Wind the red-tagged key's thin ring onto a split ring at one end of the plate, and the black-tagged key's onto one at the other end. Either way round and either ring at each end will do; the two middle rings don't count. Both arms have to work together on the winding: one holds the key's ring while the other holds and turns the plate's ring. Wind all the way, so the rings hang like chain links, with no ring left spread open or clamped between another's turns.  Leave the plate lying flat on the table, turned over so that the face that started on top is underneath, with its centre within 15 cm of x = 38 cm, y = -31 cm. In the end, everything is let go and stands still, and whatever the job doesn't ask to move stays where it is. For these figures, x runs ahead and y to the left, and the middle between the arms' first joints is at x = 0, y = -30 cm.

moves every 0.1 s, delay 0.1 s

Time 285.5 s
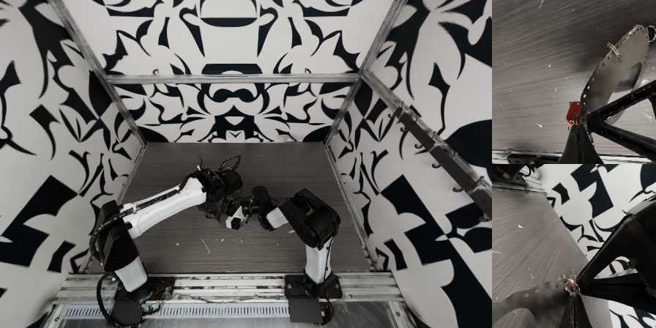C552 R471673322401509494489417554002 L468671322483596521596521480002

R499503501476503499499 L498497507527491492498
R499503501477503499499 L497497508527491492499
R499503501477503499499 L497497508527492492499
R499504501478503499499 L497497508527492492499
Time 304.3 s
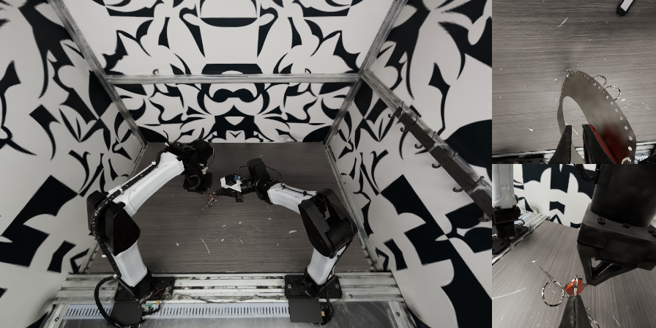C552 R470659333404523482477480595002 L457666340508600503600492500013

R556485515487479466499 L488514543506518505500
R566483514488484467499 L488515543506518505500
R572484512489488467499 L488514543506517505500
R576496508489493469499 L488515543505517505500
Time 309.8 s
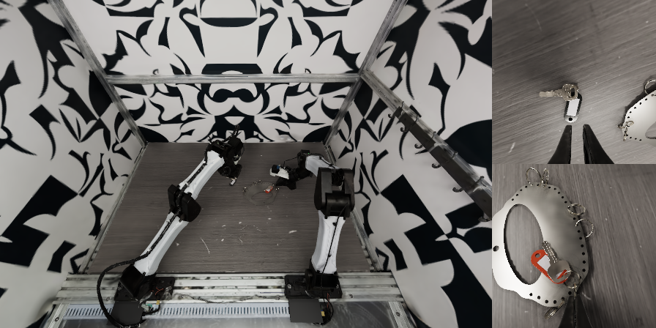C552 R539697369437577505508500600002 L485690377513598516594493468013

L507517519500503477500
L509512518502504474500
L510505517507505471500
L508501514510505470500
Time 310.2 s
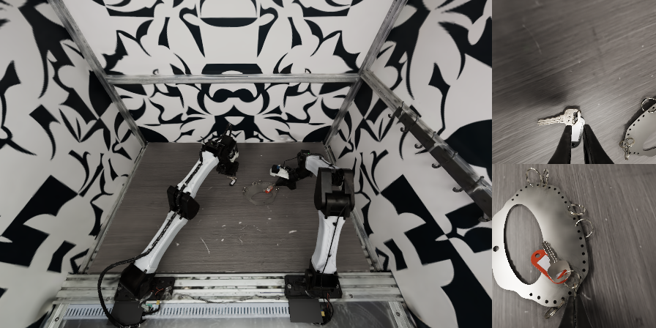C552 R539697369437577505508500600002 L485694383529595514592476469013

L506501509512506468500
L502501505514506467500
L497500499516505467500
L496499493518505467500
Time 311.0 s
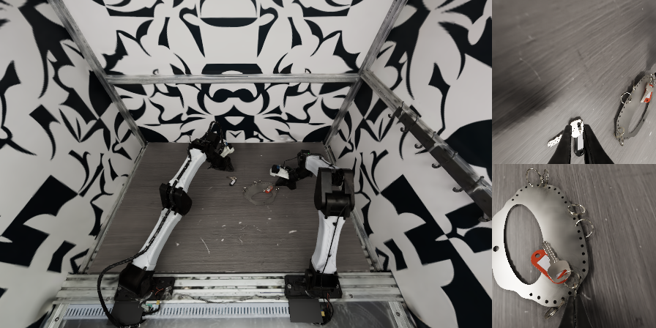C552 R539697369436577505508500600002 L483692388561579506573447457013

L498501479521492477500
L496503480520489479500
L495505481519487481500
L496505481519486482500
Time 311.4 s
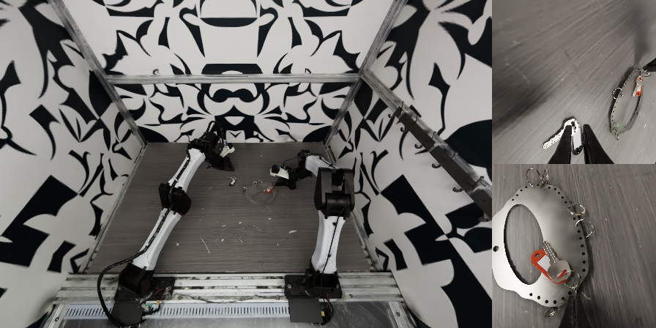C552 R539697369436577505508500600002 L484691387566575503567444451013

L496505481519485483500
L495503482519484484500
L495500483520484485500
L495499483520483486500
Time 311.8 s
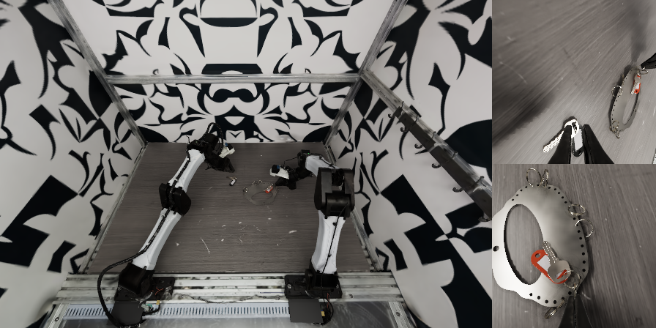C552 R539697369436577505508500600002 L484693387568573500564440451013

L495500483520483487500
L494500484520483487500
L494500484520483487500
L494500484520483487500
L494500484520483487500
L494500484520483487500
L494500483520483487500
L494500483520483487500
L494500483520483487500
L494500483520483487500
L494500483520483487500
L494500483520483487500
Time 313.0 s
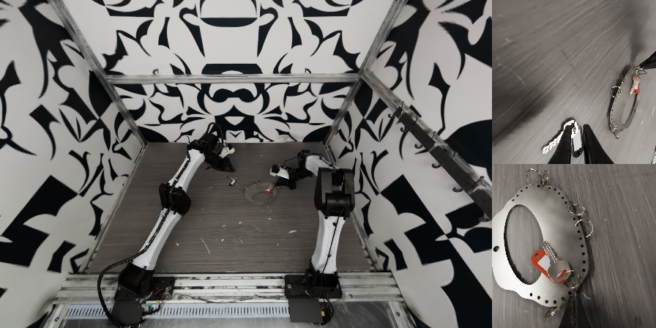C552 R539697369437577505508500600002 L484692387569573500563440451013

L494501483520483487500
L494501483520483487500
L494501483520483487500
L494500483520483487500
L494501483520483487500
L494501483520483487500
L502496507501500500500
L504495512503497499500
L503497509
L502495505
hold
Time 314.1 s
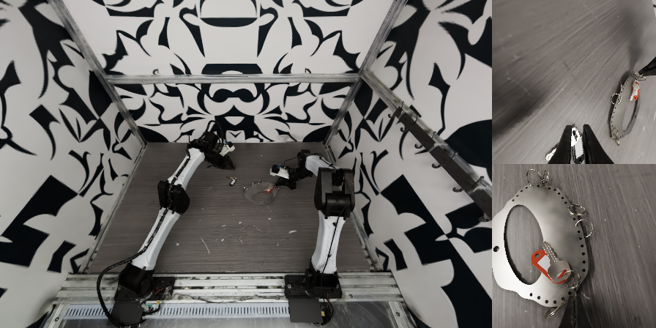C552 R539697369437577505508500600002 L485691391570571505563442449013

L499504495496500501500
L499505494496500501500
L499505493496500501500
L499505494496500501500
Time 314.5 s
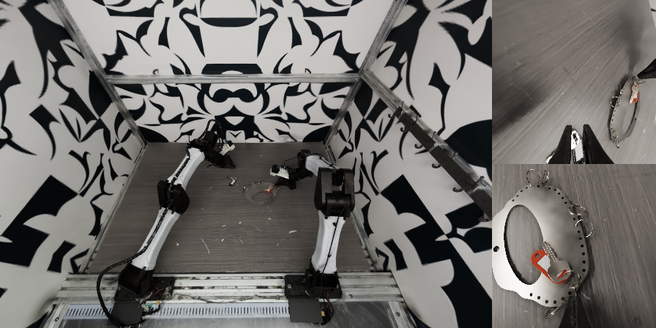C552 R539697369437577505508500600002 L485690391570571506563442449013

L499506494496500501500
L499507495496500501500
L500507496497500501500
L500505497
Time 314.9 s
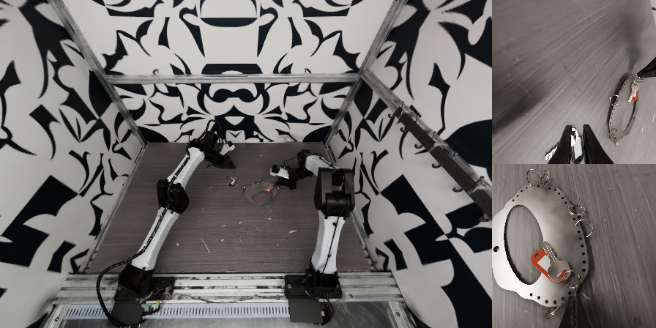C552 R539697369437577505508500600002 L485691391570572505564441450013

L500501498
hold
hold
hold
hold
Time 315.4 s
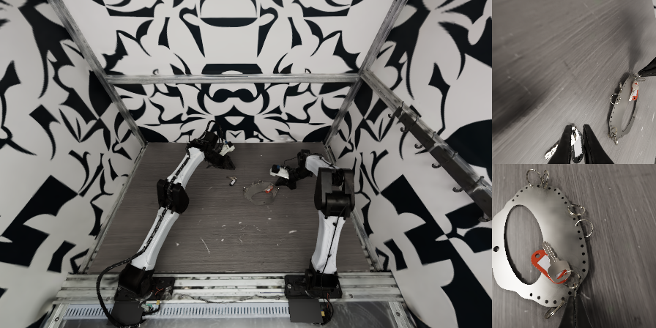C552 R539697369437577505508500600002 L485690390570572504564441451013

L500506499
L500511498
L500513498
L500513499
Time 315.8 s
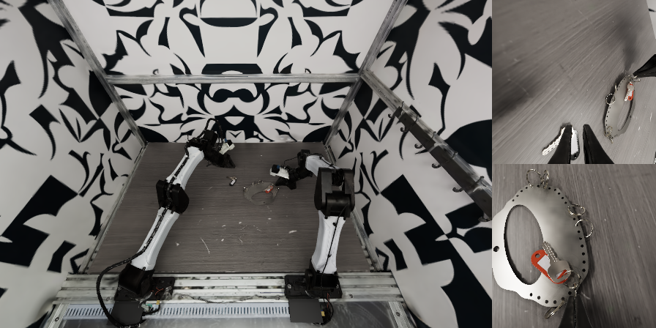C552 R539697369437577505508500600002 L485688390570571506564441450013

L499512499
L499507500
L500502500
hold
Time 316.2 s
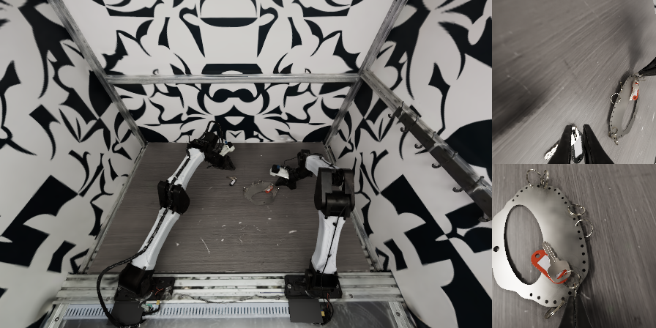C552 R539697369437577505508500600002 L485691390569572504564441451013

hold
L501498504
L501498506
L501497505502499499500
L502484506505499498500
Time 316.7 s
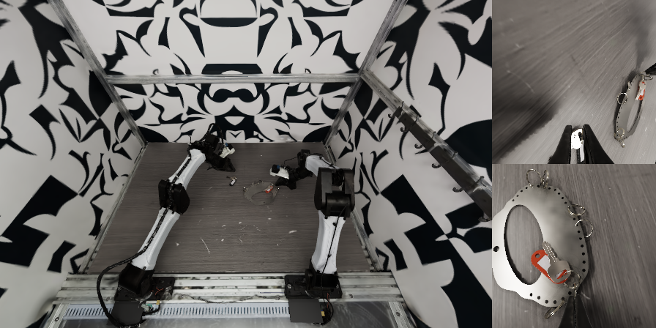C552 R539697369436577505508500600002 L484696389569573501565440454013

L503476508507500498500
L502476506506500498500
L502476505506500498500
L502477505505500498500
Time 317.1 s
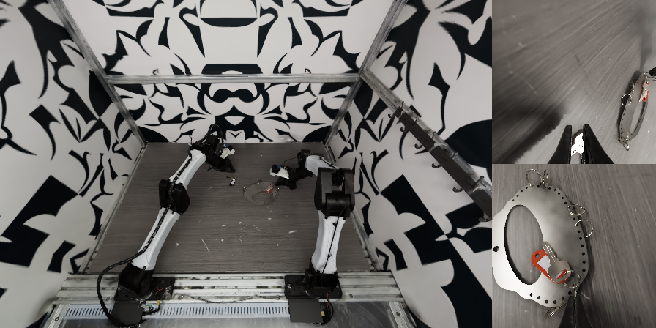C552 R539697369436577505508500600002 L485697390569573502565440453013

L501478504505500498500
L501484503503500499500
L501493501
L500502499
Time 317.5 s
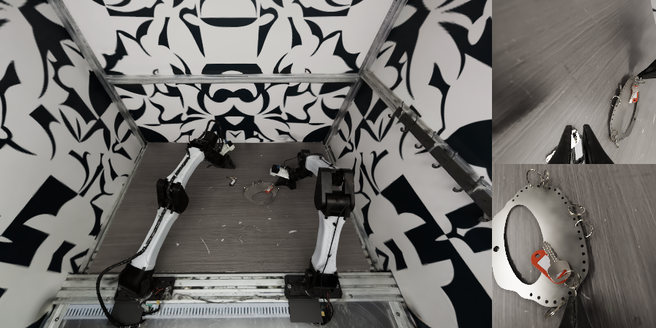C552 R539697369436577505508500600002 L485690391570571506564441450013

L499507499
L500506499
L500504499
L500504499
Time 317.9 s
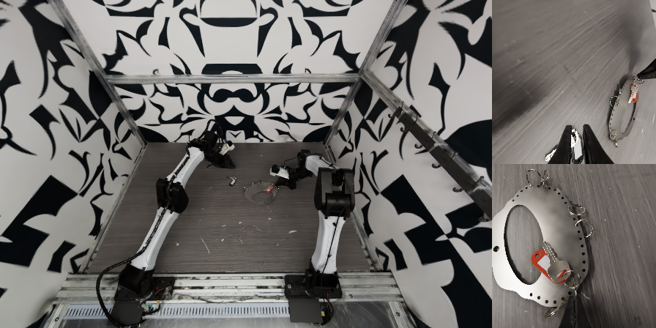C552 R539697369436577505508500600002 L485690391570571506564441451013

L500504500
L500504500
L500504500
L500504500
L500504500
L500504500
L500503500
L500503500
L500503500
L500503500
L500503500
L500503500
L497505493500500499508
L498505494502498498508
L497499490506496496505
L500476496517494492500
L502475502521493491500
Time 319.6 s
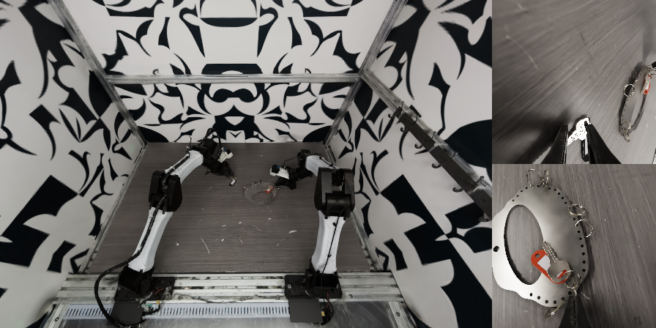C552 R539697369436577505508500600002 L482699384569573501566438458021

L506478507522492490500
L507479508520493491500
L507479510517494493500
L508482510513496495500
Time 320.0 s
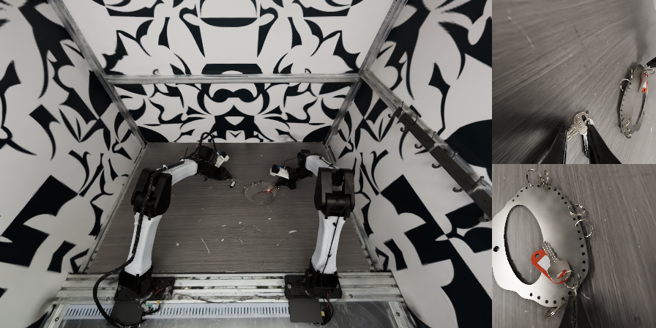C552 R539697369436577505508500600002 L481698380573567515565439455021

L508485508510498497500
L507486506508499498500
L508487504506500498500
L508489502505500499500
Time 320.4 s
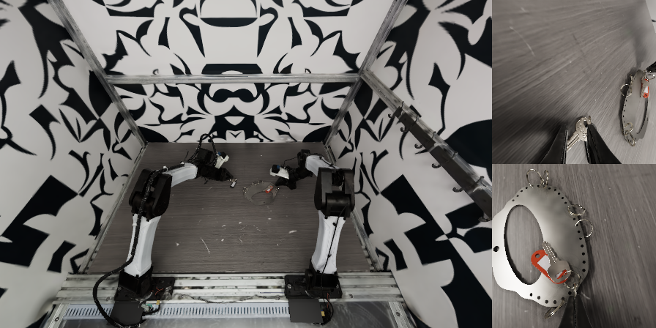C552 R539697369436577505508500600002 L482699381574564521565440453021

L508491500504500499500
L507491500504500499500
L505491500503500500500
L504491500
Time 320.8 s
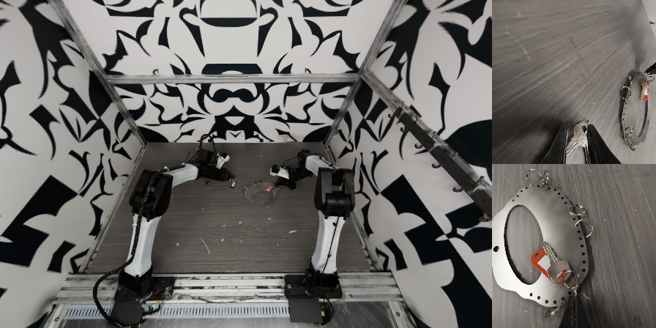C552 R539697369436577505508500600002 L483699382574563522565441452021

L504491499
L504491499
L504491499
L503491499
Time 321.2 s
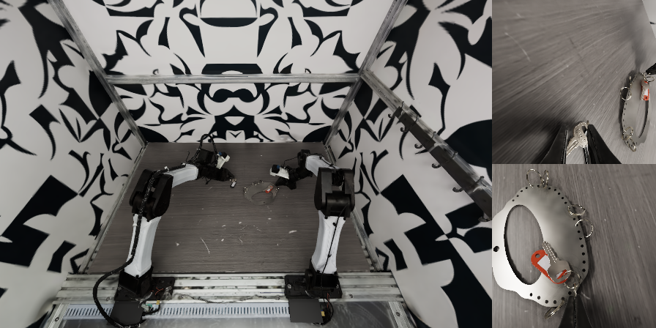C552 R539697369436577505508500600002 L483699382574563522565441452021

L502491500
L500492501
L499492502
L499493502
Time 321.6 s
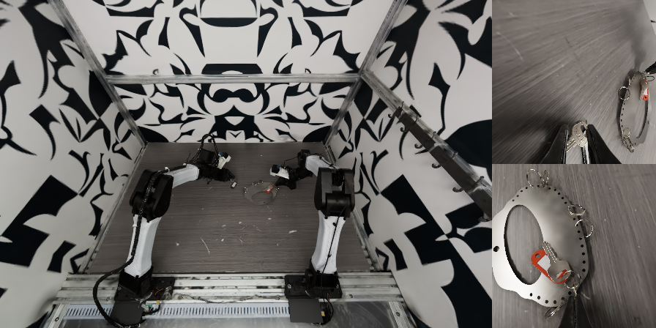C552 R539697369436577505508500600002 L484698381574564523565442451021

L499496502
L499498501
hold
hold
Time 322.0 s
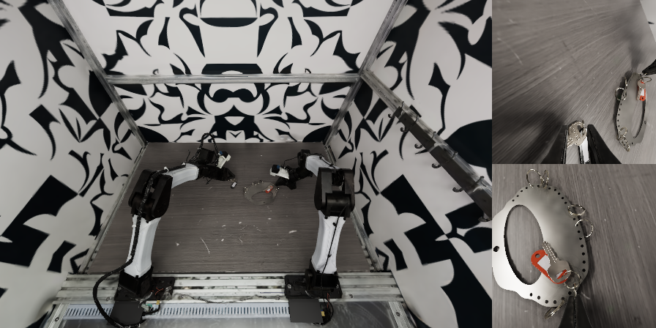C552 R539697369436577505508500600002 L484697381574564523565442451021

L501500498500500499487
L501501495500500499487
L502502493500500499493
L503500494
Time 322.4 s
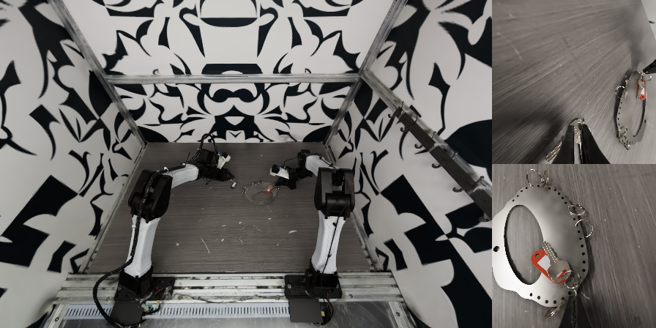C552 R539697369436577505508500600002 L484697380573564522566442452009

L505498497
L507497498503501499500
L507497499503501499500
L505498500503501499500
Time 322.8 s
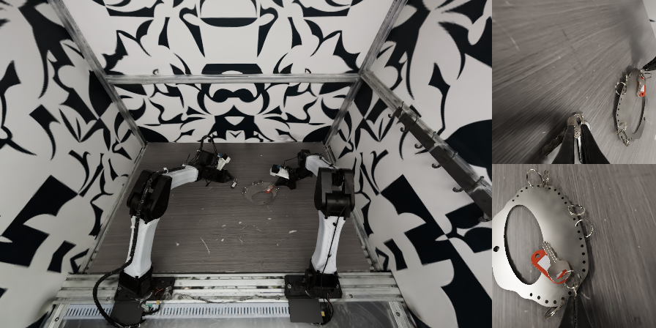C552 R539697369436577505508500600002 L484698378574564522565441452009

L504498501
L503498502
L503498502
L503498502
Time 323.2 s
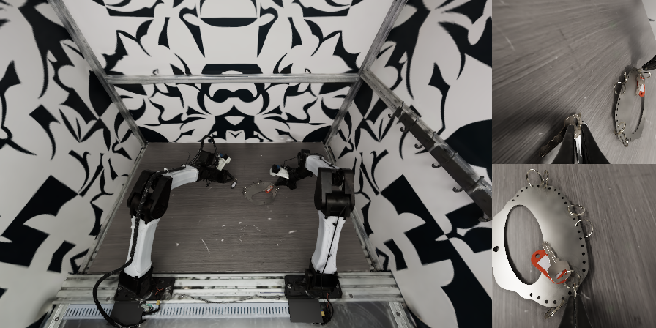C552 R539697369436577505508500600002 L484698378574564522565441452009

L503498501
L502499500
hold
hold
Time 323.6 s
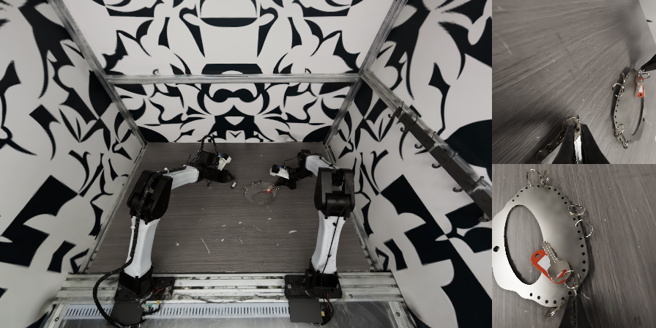C552 R539697369436577505508500600002 L485697378574563523565442451009

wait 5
L501502500
L502503501
L503503501
L504504501
L505505501
L505506502
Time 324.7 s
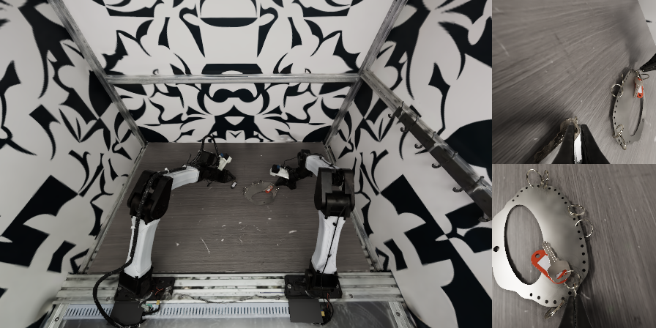C552 R539697369436577505508500600002 L486697378574563523564442450008

L504506502
L503506502
L502506502
L501506502
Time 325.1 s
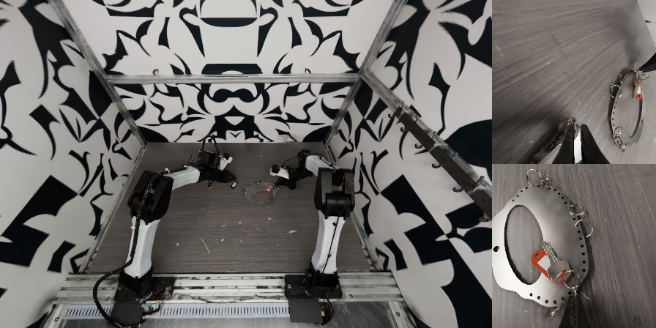C552 R539697369436577505508500600002 L487697378574563523564442450008

L501506502
L501506502
L501506502
L501506502
L501506501
L500506500
L500504499
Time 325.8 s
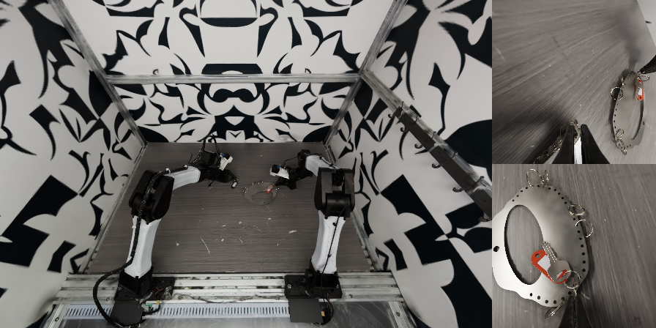C552 R539697369436577505508500600002 L487698379574563524564442450008

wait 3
L501499500
L502498499
L502498499
L502499499
